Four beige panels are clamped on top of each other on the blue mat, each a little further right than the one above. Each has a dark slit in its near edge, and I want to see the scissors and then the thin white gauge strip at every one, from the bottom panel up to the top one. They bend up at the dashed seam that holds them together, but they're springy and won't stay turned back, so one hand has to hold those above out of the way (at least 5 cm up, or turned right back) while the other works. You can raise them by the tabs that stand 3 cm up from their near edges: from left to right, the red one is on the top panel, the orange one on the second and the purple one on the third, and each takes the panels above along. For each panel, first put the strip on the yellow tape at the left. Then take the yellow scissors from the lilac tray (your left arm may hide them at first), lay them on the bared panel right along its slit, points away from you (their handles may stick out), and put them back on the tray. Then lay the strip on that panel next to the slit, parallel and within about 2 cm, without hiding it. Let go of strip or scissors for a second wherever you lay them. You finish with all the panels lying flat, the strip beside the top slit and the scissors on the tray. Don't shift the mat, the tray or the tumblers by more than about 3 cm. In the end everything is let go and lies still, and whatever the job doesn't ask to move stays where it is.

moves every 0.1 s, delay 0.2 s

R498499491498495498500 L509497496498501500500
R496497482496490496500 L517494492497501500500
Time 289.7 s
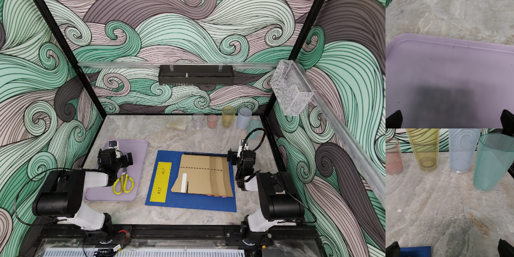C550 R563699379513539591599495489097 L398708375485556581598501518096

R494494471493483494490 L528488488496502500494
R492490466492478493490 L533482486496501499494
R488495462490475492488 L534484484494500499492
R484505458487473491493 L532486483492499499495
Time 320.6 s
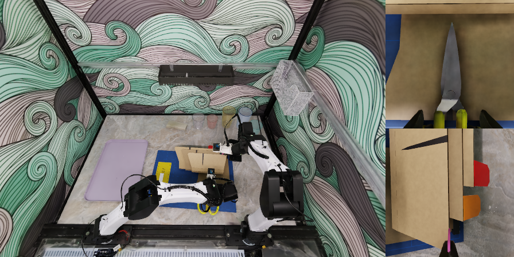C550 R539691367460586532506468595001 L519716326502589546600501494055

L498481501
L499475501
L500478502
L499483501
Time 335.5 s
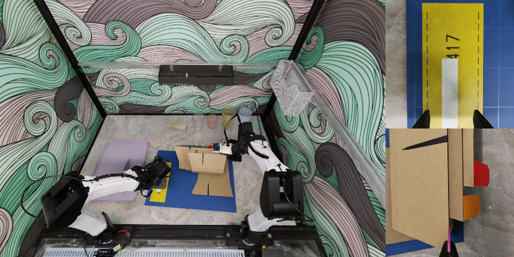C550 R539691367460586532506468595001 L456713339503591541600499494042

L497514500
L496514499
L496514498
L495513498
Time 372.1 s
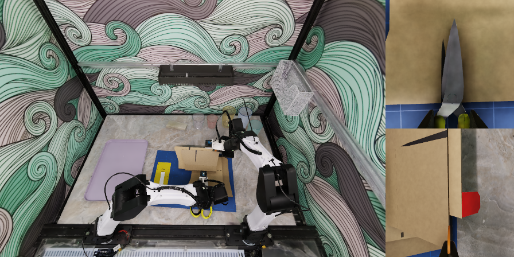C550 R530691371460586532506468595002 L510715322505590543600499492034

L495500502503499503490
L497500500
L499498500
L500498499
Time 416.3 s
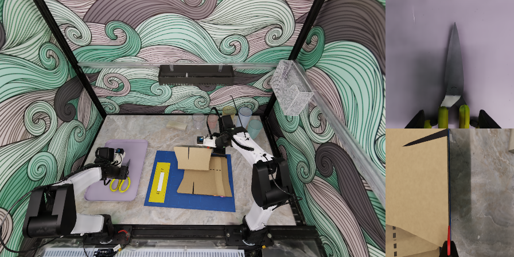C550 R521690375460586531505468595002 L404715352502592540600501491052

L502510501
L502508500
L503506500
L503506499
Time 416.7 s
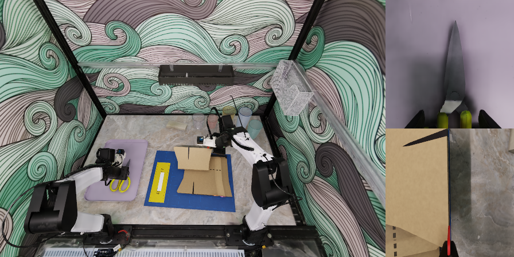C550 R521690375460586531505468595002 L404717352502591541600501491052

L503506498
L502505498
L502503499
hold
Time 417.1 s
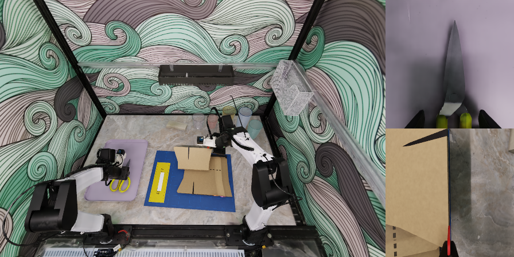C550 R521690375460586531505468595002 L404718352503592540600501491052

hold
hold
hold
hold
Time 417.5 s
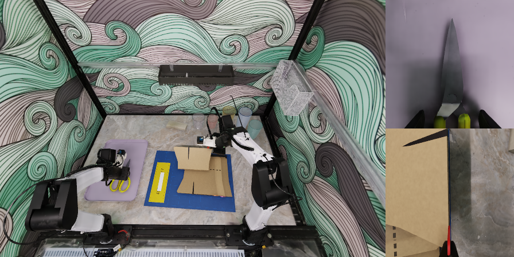C550 R521690375460586531505468595002 L405719352503592540600501490052

L500500499500501500468
L500500499500501500468
L500500499500500500482
L500500499500500500487
L499500499500500500487
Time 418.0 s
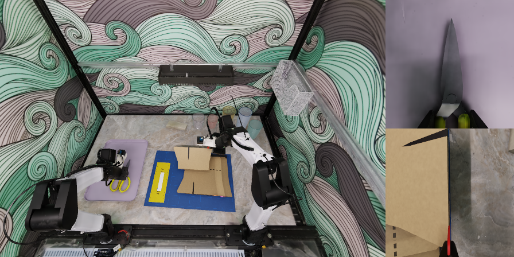C550 R521690375460586531505468595002 L405719352504592540599501490034

L499500499500500500487
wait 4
L500489500
L500478500
L502465499
L503451503
L512453501503499500490
L521463494502498500490
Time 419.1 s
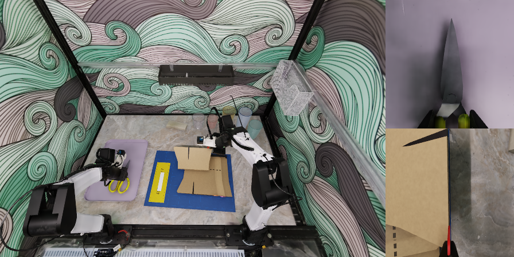C550 R521690375460586531505468595002 L405715350504592538599500489034

L530480484
L532488480500495500490
L532492481502493500490
L531495480503491500490
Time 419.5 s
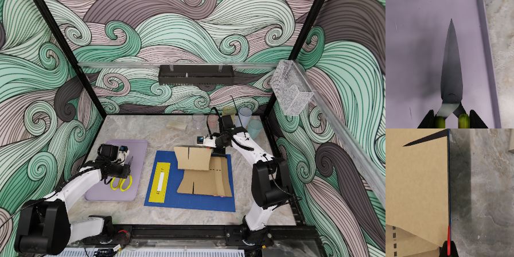C550 R521690375460586531505468595002 L414705348506591541599500484034

L530496481503490501490
L529495484504489501490
L529494486504488501490
L528494487505487501490
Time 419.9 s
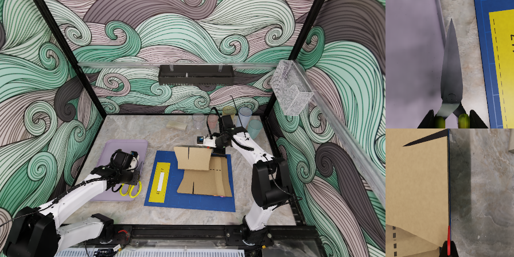C550 R521690375460586531505468595002 L430705339508591541598499481034

L529494488505487501490
L530494490505487501490
L532492493505487501490
L535488497507488499490
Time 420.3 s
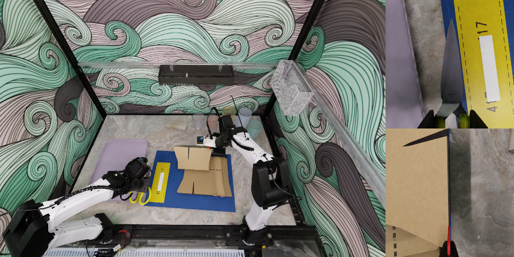C550 R521690375460586531505468595002 L442706332506591541598501483034

L538486500508488499490
L538488500508489499490
L538489501507489499490
L538490501507490499490
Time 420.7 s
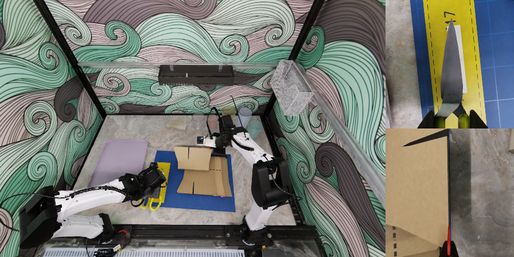C550 R521690375460586531505468595002 L455706327505590543599502485034

L539490501507491499490
L540490501506492500490
L541491502506492500490
L541491503506493500490
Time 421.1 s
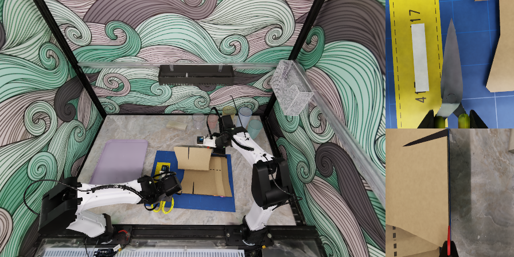C550 R521690375460586531505468595002 L469707324505590544599501488034

L540492502506493501490
L539493502506494501490
L539494502506494502490
L535495502505495502490
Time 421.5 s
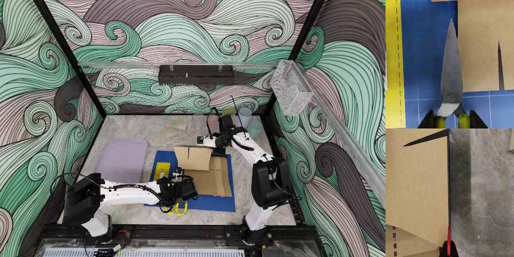C550 R521690375460586531505468595002 L485707323505589545599500490034

L523494503505495502490
L516498505505495502490
L511502506505496503490
L512505507506496503490
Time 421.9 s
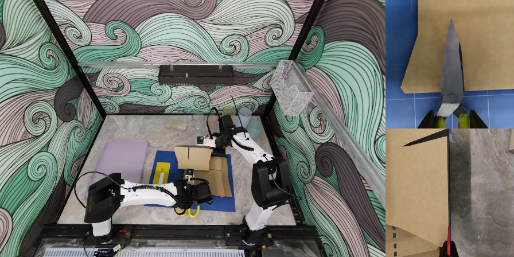C550 R521690375460586531505468595002 L495708321505589545600499491034

L509506507506497502490
L505504507506497501490
L504501509506497500490
L503500509506497501490
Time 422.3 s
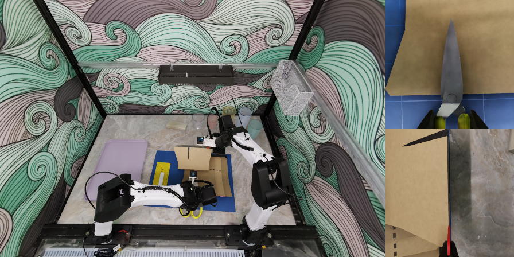C550 R521690375460586531505468595002 L498712321503589545600501492034

L501502509506497501490
L499503509505497502490
L499502509505497501490
L497502509505497502490
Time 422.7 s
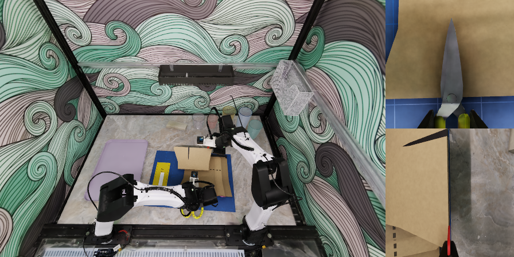C550 R521690375460586531505468595002 L500714322504589545600500492034

L497504508505497502490
L496503507505498503490
L495502507505498503490
L495500507505497503490
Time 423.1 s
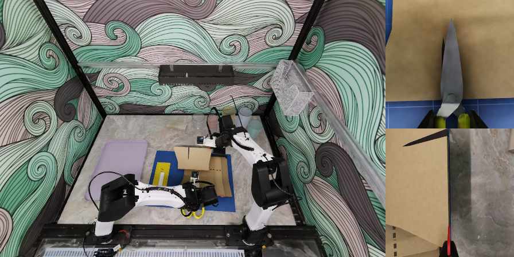C550 R521690375460586531505468595002 L500715322504589546600499492034

L495499507505497503490
L495499507505497503490
L495499507505497503490
L495498507504498503490
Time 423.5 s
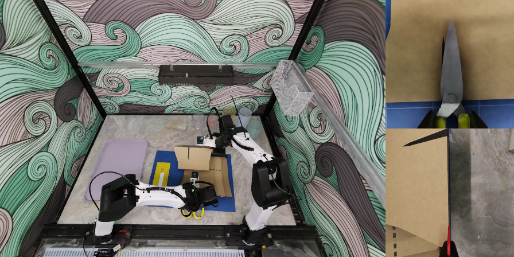C550 R521690375460586531505468595002 L500715322504589546600499492034

L497497505503498502490
L499497503
L501497501
L502497501
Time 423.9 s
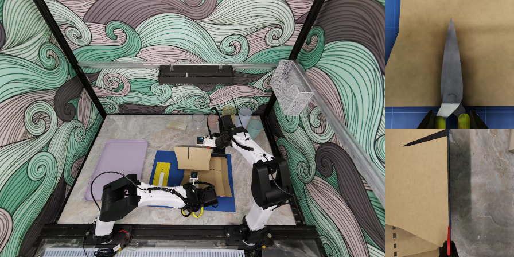C550 R521690375460586531505468595002 L499716323501587549600502494034

L502498500
hold
hold
hold
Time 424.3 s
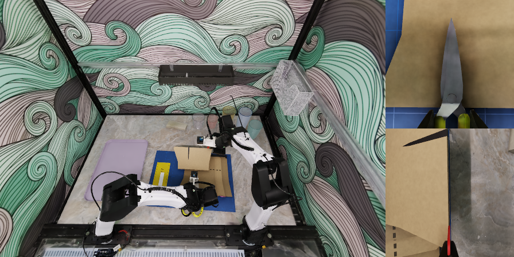C550 R521690375460586531505468595002 L499715324501587550600502495034

L500503500
L500506500
L501506499500501500522
L501505499500501500522
L500505499500501500517
L499505500
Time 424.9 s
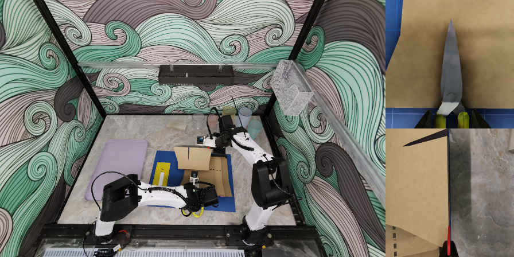C550 R521690375460586531505468595002 L499715324501587550600502495054

L499505499
L498505499
L497497499
L496488500
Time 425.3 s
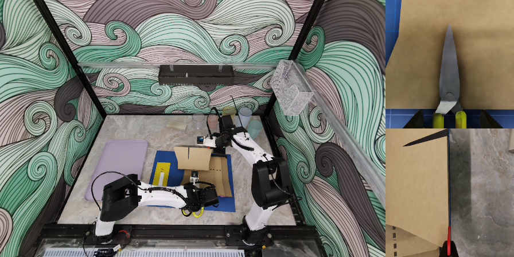C550 R521690375460586531505468595002 L500715324502586550600501495055

L496482499
L498475499
L500476500
L501479500
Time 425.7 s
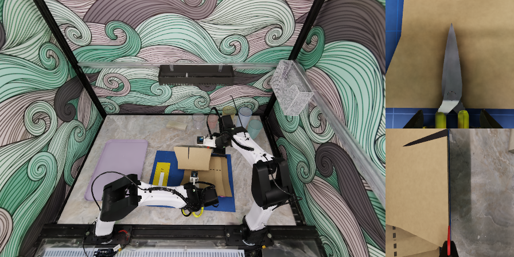C550 R521690375460586531505468595002 L499714324499587550600504495055

L500489500
L500496500
L501499500
L500503499
